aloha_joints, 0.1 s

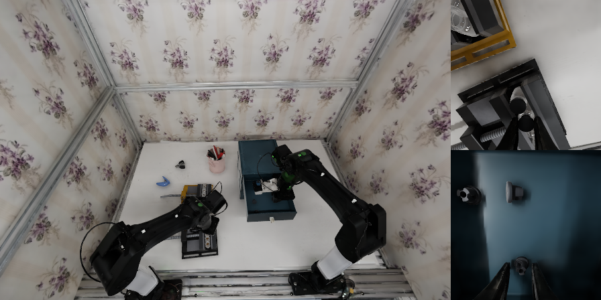R joints 19 95 86 -78 -10 -71, 274 -172 169, 0 20 -98, 100 2 0, 24. L joints -46 88 56 -49 -6 -23, 209 110 68, 18 -3 -98, -38 -93 -4, 16. Camera -114 34 904, 66 -2 -75, -5 -100 -2
[-0.806, 1.530, 0.978, -0.863, -0.097, -0.405, 0.18, 0.326, 1.659, 1.497, -1.364, -0.179, -1.240, 0.28]

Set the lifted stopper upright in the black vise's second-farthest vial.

[-0.805, 1.533, 0.975, -0.860, -0.095, -0.404, 0.34, 0.326, 1.659, 1.497, -1.365, -0.179, -1.240, 0.07]
